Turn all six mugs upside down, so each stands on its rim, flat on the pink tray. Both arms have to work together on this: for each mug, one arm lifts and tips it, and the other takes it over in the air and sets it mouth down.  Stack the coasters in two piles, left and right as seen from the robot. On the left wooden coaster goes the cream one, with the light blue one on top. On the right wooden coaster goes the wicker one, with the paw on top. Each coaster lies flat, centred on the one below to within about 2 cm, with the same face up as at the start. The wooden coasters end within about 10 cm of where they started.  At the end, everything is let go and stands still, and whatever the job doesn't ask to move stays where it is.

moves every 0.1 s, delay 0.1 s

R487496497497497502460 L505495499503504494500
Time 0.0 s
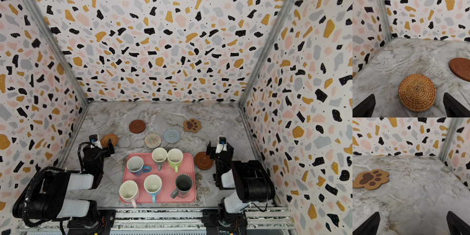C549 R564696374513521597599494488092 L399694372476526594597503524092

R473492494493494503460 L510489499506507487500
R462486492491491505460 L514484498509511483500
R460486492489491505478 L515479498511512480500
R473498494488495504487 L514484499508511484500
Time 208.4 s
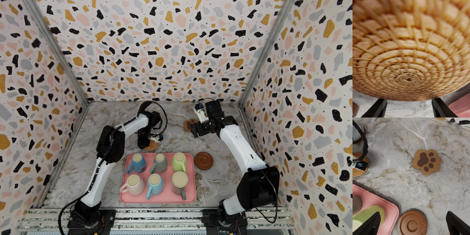C549 R533670379476581553591500542091 L450719382469595496512500401061

L525514490494498495500
L526514490494499496500
L527514489494499496500
L526514489495500495500
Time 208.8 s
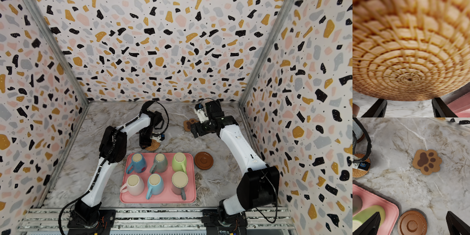C549 R533670379476581553591500542091 L452719382469595495515499401061

L522515489495500495500
L519515490495500495500
L518515490495501495500
L519515490495501495500
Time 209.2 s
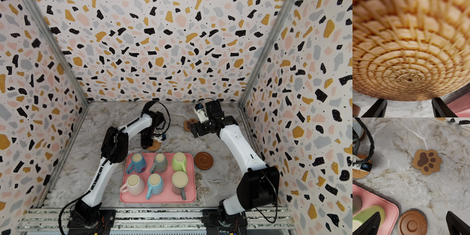C549 R533670379476581553591500542091 L454719382469595495516500401061

L518515490495501495500
L517514491495501495500
L516514491495501495500
L516514491495501495500
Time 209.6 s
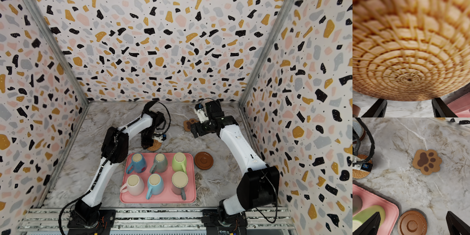C549 R533670379476581553591500542091 L454719382469595495516500401061

L516514491495501495500
L516514491495501495500
L516514491495501495500
L516514491495501495500
L516514491495501495500
L516514491495501495500
L516514491495501495500
L516514491495501495500
L500500500500500500500
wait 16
L497499499
L493498498
L491494498
L489489497
L491482496
L491474496
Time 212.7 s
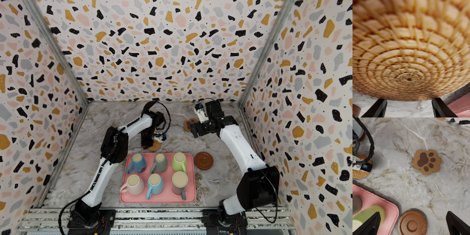C549 R533670379476581553591500542091 L454719382469595496515500401061

L490465496
L490456496
L490459500502493498500
L488467500504486495500
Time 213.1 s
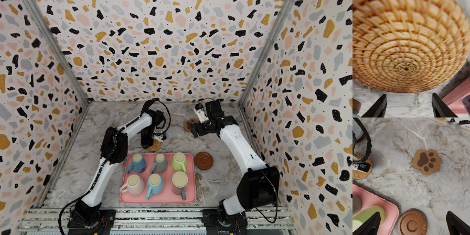C549 R533670379476581553591500542091 L455716381471596494515498401061

L486475499504480493500
L486475501506476492500
L490471506509474490460
L494468508511473489460
